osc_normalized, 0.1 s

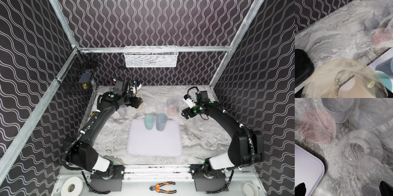R 355 -228 140, 44 24 -86, 49 -87 1, 93. L 375 128 270, 57 -44 -69, -61 -79 0, 83. Camera -123 58 881, 63 0 -77, -1 -100 -1

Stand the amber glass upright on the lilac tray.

[0.060, -0.037, -0.027, -0.004, 0.003, -0.014, -1.00, -0.072, 0.040, -0.047, 0.003, -0.009, -0.014, -0.68]
